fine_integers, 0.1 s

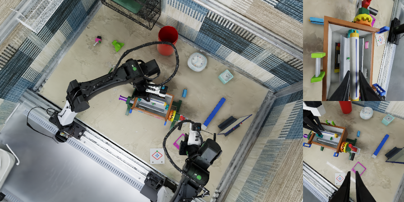R 266 -251 240, 48 37 -79, 50 -86 -11, 14. L 334 -7 155, -20 -46 -87, -91 -25 34, 20. Camera 163 -126 1189, 16 9 -98, 53 -85 0
26615,-25092,23985,-26687,-6672,-8495,1352,33357,-654,15524,21400,-15191,1485,1984

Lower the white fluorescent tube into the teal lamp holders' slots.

26613,-25091,23983,-26681,-6680,-8490,1240,33194,-1386,15799,20984,-15234,1617,0
